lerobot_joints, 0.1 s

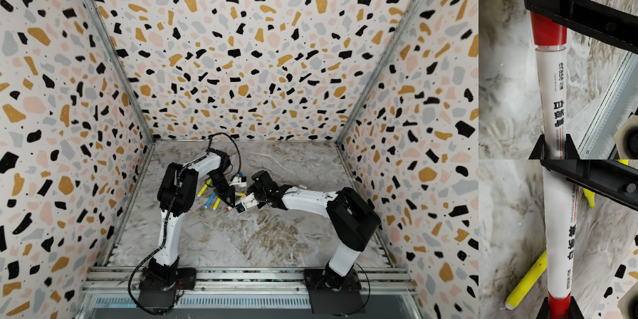R joints 42 102 58 -6 1 -88, 333 -6 78, 49 41 -77, 59 49 64, 15. L joints -24 127 97 -80 35 33, 278 75 77, -49 -42 -76, -59 -49 65, 15. Camera -133 53 875, 64 -1 -77, 0 -100 1
{"right_j1.pos": 42.1, "right_j2.pos": 102.1, "right_j3.pos": 57.6, "right_j4.pos": -5.8, "right_j5.pos": 1.4, "right_j6.pos": -87.6, "right_grip.pos": 16, "left_j1.pos": -23.8, "left_j2.pos": 126.9, "left_j3.pos": 96.7, "left_j4.pos": -80.5, "left_j5.pos": 35.2, "left_j6.pos": 33.1, "left_grip.pos": 16}

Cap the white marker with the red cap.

{"right_j1.pos": 43.2, "right_j2.pos": 102.1, "right_j3.pos": 57.6, "right_j4.pos": -5.5, "right_j5.pos": -0.4, "right_j6.pos": -87.5, "right_grip.pos": 0, "left_j1.pos": -23.9, "left_j2.pos": 126.7, "left_j3.pos": 97.0, "left_j4.pos": -78.4, "left_j5.pos": 36.3, "left_j6.pos": 32.4, "left_grip.pos": 0}
